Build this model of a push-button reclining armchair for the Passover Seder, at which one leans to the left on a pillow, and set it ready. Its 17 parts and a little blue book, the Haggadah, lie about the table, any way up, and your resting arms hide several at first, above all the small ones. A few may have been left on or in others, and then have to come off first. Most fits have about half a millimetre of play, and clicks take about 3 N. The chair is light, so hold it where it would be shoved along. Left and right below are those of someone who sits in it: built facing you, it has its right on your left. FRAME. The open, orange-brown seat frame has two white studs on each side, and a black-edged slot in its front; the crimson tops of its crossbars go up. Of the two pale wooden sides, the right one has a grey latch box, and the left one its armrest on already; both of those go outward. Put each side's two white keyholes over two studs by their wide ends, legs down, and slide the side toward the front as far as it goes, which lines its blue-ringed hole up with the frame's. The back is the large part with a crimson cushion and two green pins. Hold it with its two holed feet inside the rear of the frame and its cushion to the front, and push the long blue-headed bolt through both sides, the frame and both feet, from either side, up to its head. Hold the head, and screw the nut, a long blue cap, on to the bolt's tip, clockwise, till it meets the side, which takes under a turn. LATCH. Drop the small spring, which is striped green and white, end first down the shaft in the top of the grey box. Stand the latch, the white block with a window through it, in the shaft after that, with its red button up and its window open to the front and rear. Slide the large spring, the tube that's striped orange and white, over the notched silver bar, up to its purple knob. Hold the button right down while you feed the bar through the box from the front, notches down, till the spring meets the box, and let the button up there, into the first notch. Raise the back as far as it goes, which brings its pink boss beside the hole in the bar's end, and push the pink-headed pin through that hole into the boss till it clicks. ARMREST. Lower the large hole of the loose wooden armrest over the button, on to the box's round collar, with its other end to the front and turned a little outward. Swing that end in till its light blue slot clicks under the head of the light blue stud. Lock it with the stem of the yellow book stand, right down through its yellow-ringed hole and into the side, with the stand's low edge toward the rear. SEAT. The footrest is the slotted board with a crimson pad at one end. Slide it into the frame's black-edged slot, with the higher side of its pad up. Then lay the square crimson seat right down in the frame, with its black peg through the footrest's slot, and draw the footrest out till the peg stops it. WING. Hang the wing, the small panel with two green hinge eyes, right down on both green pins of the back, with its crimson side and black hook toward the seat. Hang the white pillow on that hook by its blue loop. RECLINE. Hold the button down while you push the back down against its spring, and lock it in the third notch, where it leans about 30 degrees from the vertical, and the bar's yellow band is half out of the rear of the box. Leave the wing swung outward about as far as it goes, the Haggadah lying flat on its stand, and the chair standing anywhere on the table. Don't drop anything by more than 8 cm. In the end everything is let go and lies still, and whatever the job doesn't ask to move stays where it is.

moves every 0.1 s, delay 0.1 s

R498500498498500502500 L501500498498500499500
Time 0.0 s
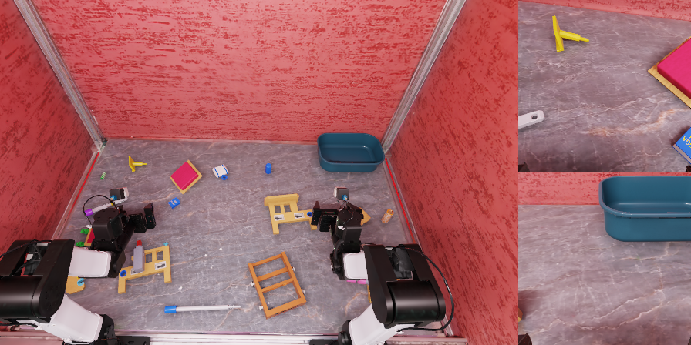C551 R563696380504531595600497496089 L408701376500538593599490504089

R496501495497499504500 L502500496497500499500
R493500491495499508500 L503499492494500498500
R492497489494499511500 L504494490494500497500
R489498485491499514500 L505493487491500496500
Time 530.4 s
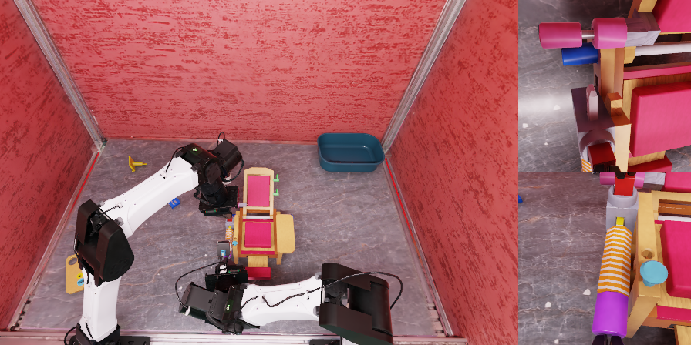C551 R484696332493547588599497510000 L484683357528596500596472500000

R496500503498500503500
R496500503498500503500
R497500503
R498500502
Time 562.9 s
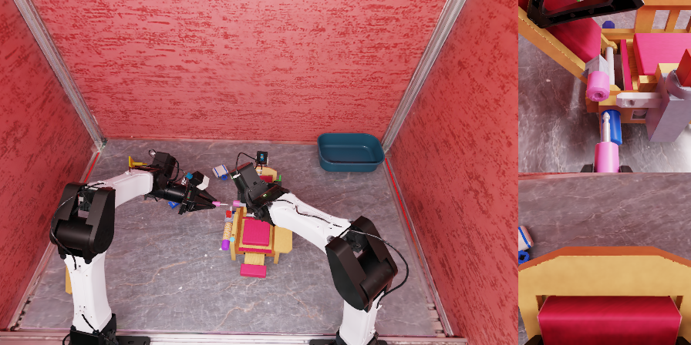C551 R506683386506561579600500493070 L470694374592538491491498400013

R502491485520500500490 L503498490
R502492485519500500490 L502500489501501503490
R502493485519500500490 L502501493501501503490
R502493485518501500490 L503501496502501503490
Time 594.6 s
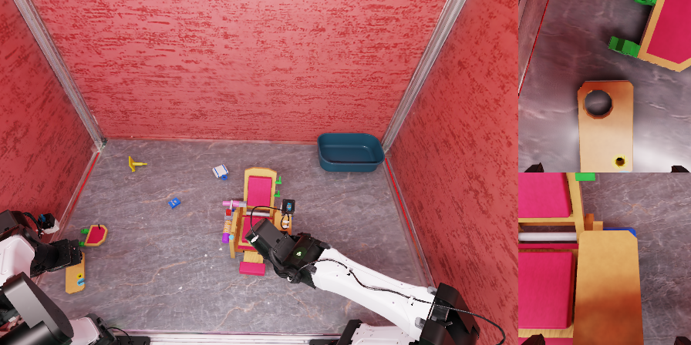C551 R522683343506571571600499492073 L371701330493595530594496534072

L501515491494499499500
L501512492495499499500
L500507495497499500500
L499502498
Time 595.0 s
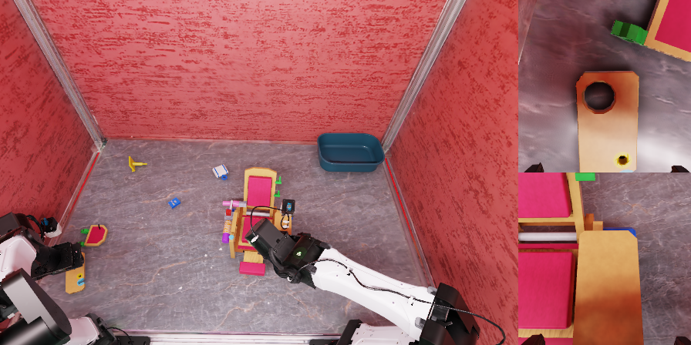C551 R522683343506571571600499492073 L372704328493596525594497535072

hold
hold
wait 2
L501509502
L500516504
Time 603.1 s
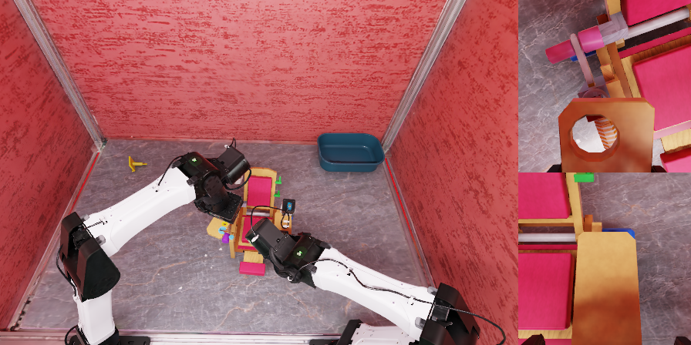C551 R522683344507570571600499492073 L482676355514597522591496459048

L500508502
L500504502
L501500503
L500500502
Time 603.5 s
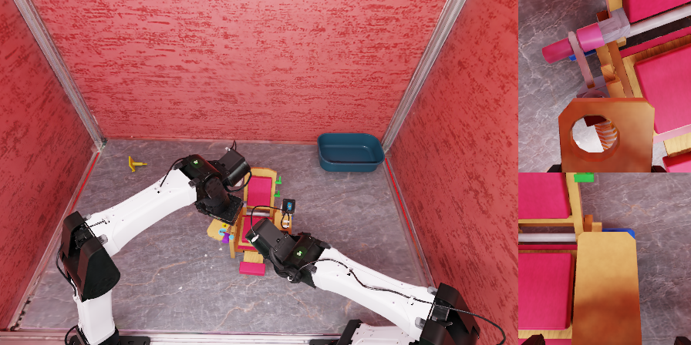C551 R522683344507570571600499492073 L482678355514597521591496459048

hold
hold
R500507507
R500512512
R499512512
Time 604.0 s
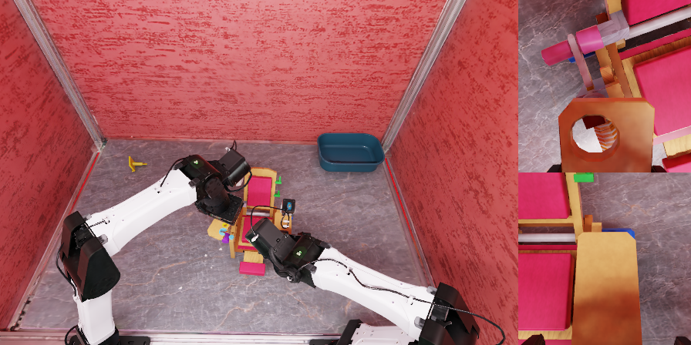C551 R522683344507570571600499491073 L482678355514597521591496459048

R498514511
R499515509
R500516509
R500515507
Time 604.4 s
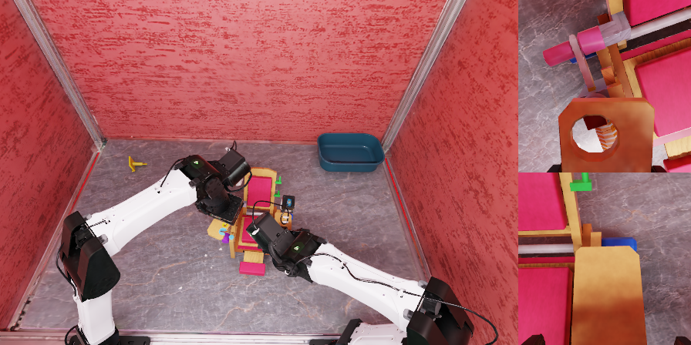C551 R522685348508570571599500490073 L482678355514597522591496459048

R499513506
R499513505
R500513505
R500514505
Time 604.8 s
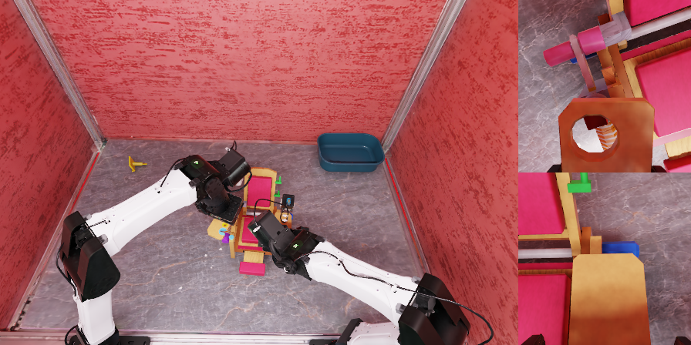C551 R522688350507570571600500490073 L482678355514597522591496460048

R501512504
R501510502
R501508500
R501508499
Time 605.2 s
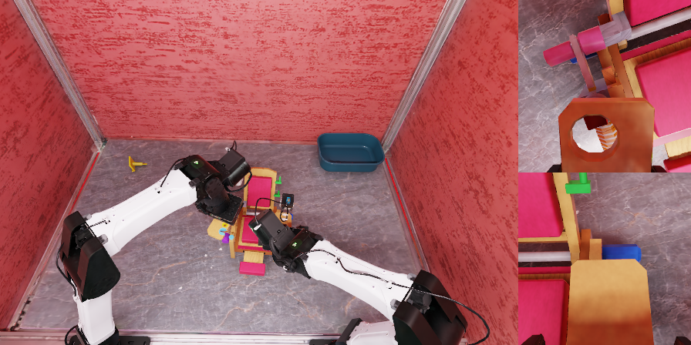C551 R522689352507570571600500490073 L482678355514597522591496460048

R501508498
R501507498
R500503500
hold
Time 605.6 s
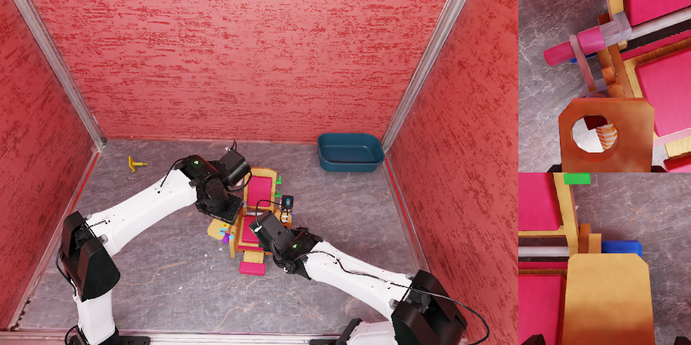C551 R522691351507570571600499492073 L482678355514597522591496460048

R500501500500500500464
R500501500500500500464
R501501499500500500481
R500501499500500500490
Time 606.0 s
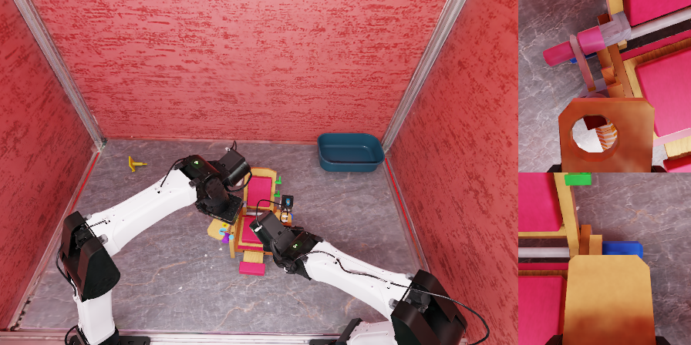C551 R522691352507570571600499492048 L482678355514597522591496460048

R500501499500500500489
R500501499500500500489
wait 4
L500503501
L499507501
L499510502
L500510503
L501504503
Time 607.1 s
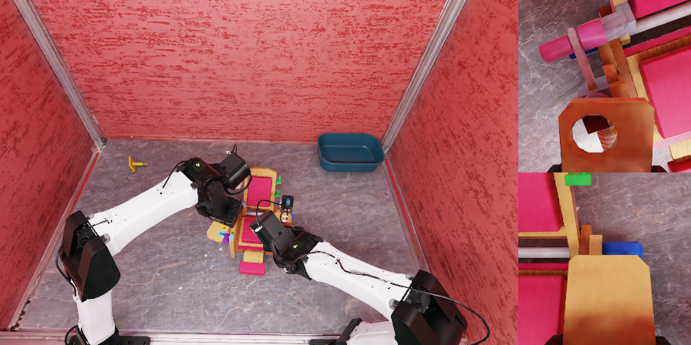C551 R522691352506570571600499492049 L481681355512597521591497460048

L502503504
L501503504
L501502503
L500503504
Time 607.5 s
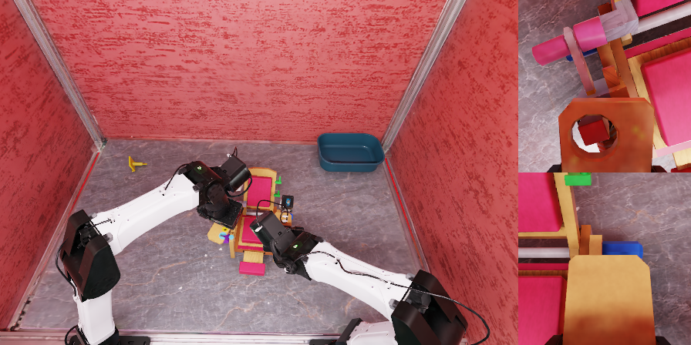C551 R522691352506570571600499492049 L481684355512597521591497459048

L500503504502500499490
L500503504
L500500504
L499498503
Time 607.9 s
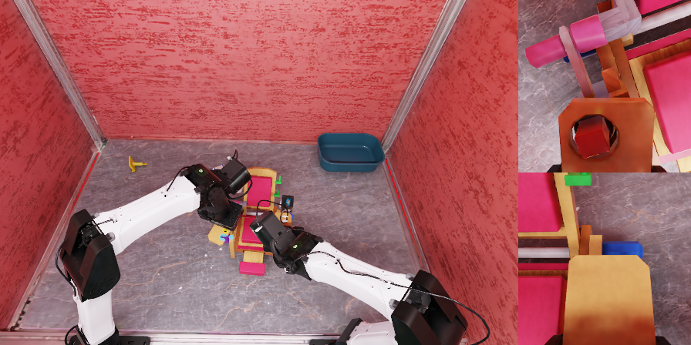C551 R522691352506570571600499492049 L481686355512597521591497459048

L499497503
L499497502
L499496502
L499496502
L499496502
L499497502
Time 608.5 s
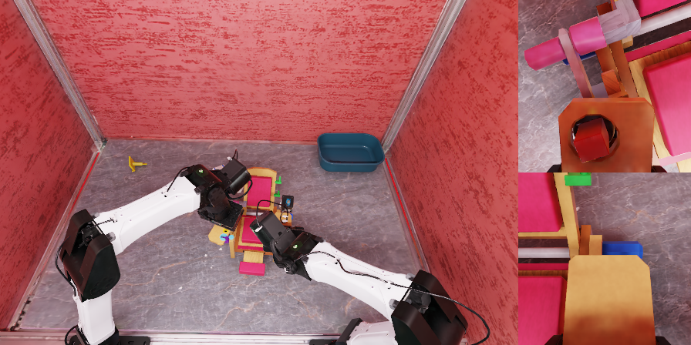C551 R522691352506570571600499492049 L481686355513597521591497459048

L499497502
L499499502
hold
hold
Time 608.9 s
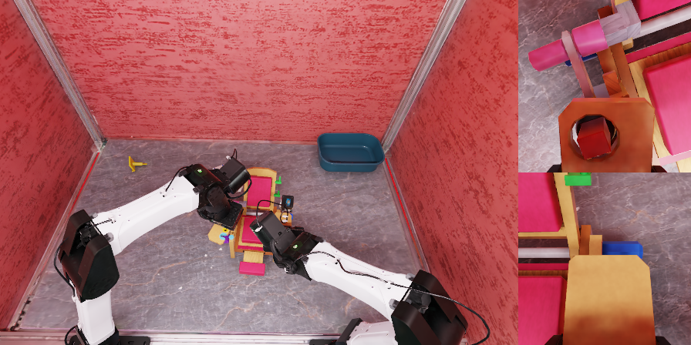C551 R522691352506570571600499492049 L481685356513597522591497459048

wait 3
L500502500
L500503499
L500503499
L500504498500501501490
L501503499
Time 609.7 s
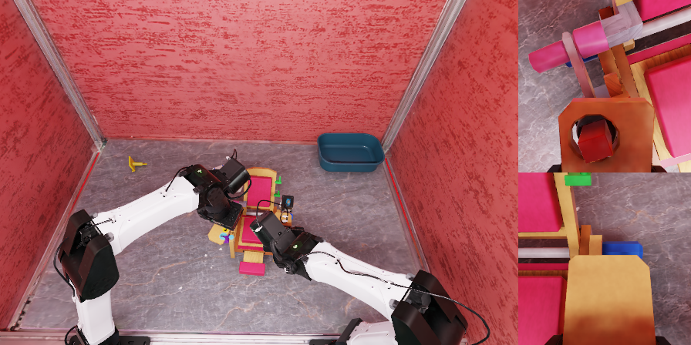C551 R522691352506570571600499492049 L481686356513597522591497459048

L501503498
L501502498
L501503498
L501502498
L501502498
L501502498
L501502498
L500502499
L499502499
L499502499
L499502499
L500502499
L500502499
L500502500
L499502500
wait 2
L500503500
L500504500
L500504500
L500505500
L500506500
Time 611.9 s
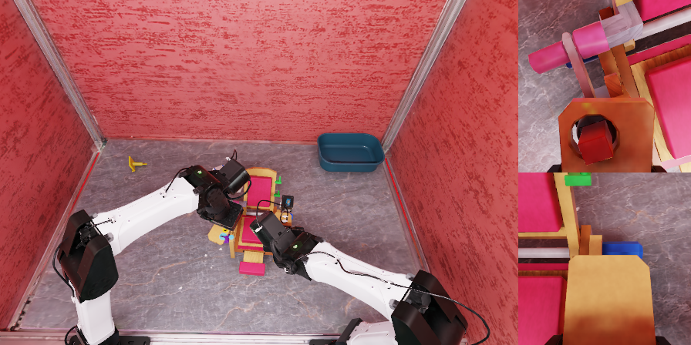C551 R522691352506570571600499492049 L481686356513596523591497459048

L500506500
L500504500
L500503500
hold
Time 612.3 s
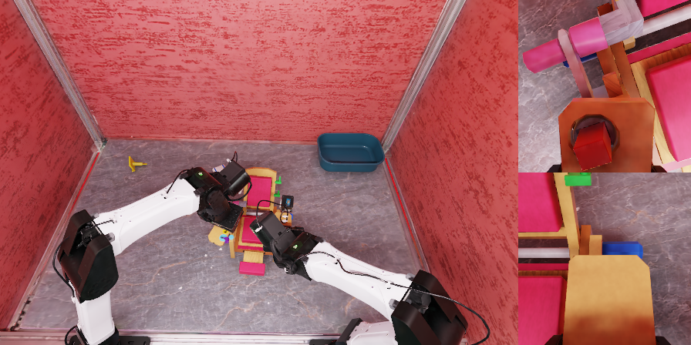C551 R522691352506570571600499492049 L481687356513597523591498459048

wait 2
L501501500500497500490
L502502499499495500490
L502502500499492500490
L502502500499490500490
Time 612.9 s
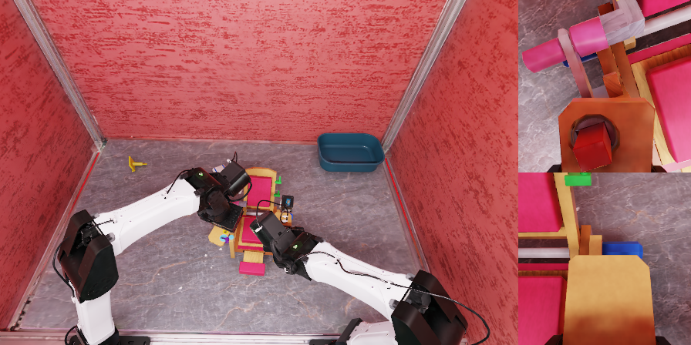C551 R522691352506570571600499492049 L481688356513596523592497460048

L502502500499489500490
L502502500499489501490
L502502500498489501490
L502502500498489501490
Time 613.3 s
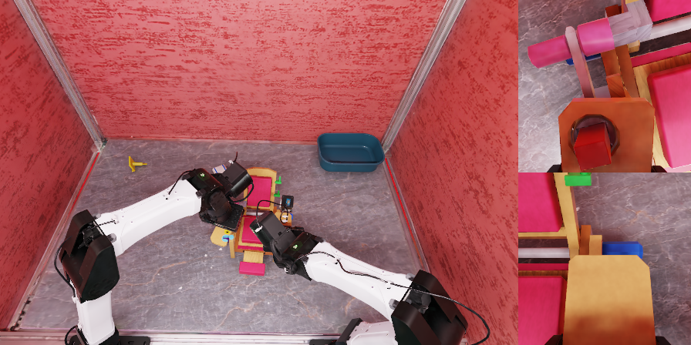C551 R522691352506570571600499492049 L482688355511596524595497468048

L501502500498490501490
L502502500499489500490
L502502500499487499490
L502502500499488500490
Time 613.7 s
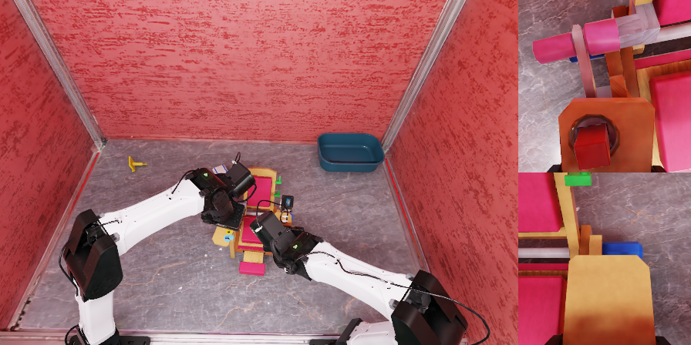C551 R522691352506570571600499492049 L482688355509596525597497475048

L502502500499489501490
L502502500499489501490
L502502501499488501490
L502502501499488501490
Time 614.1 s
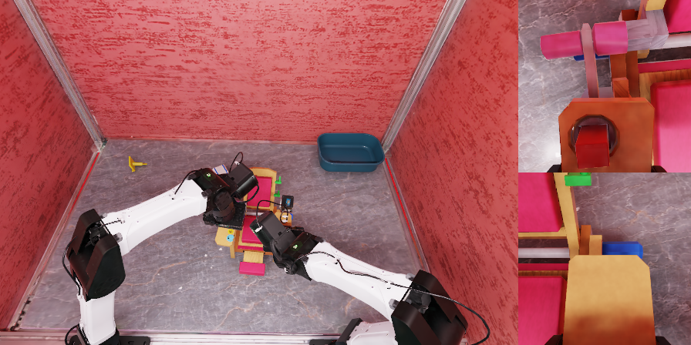C551 R522691352506570571600499492049 L483688355507596526599497483048

L502502501499488500490
L502502501499488500490
L500501501499492500490
L499500502499497500490
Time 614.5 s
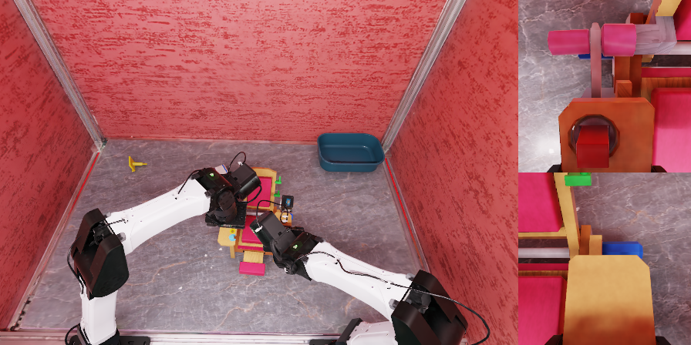C551 R522691352506570571600499492049 L484688355505596526600497492048

L499501502499499500490
L499501501499502500490
hold
hold
hold
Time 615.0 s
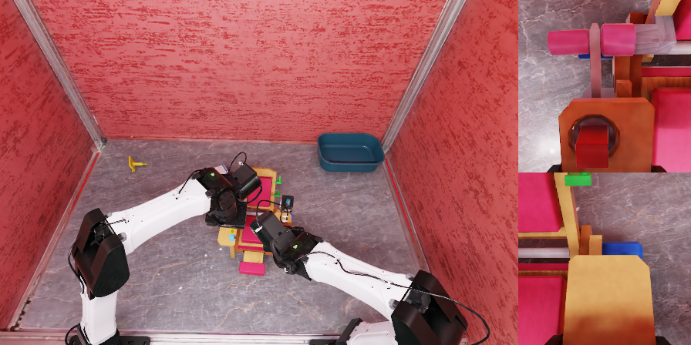C551 R522691352506570571600499492049 L484688355505596526600497491048

hold
R501500500499500500518 L500501500499500500518
R501500500499500500518 L500501500499500500518
R500499500500500500513 L500501500499500500513
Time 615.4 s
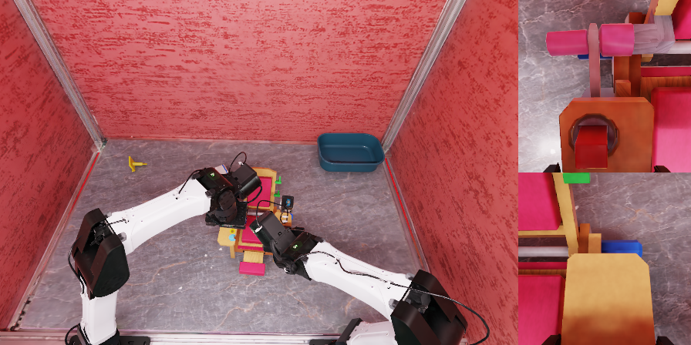C551 R522691352507570571600499492052 L484688355505596526599497490052

R497493503503499502500
R496490505504499503500
R496490505504499503500
R496491505504499503500
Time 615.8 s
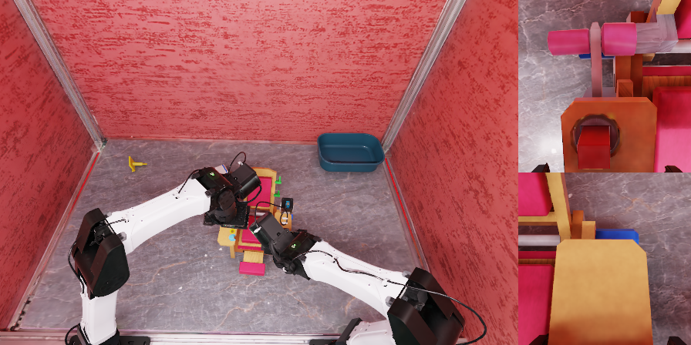C551 R523693350508573568600496492065 L483688355505597525599497490065

R497491504504500502500
R498493503503500501500 L501498501
R499496502 L501498501
R500498501 L501498501
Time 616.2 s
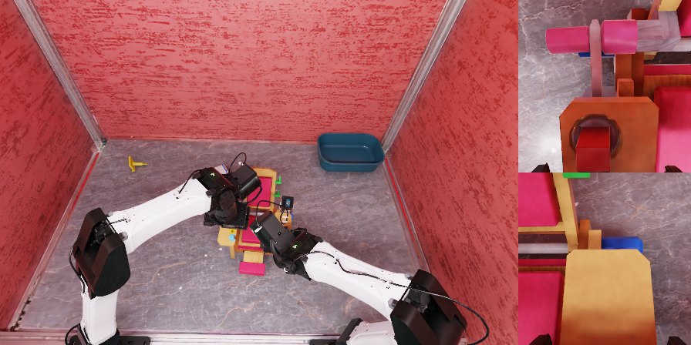C551 R522692351506571570600499492065 L483688355505597524599498490065

R500498501
R501498501
R501499501
hold
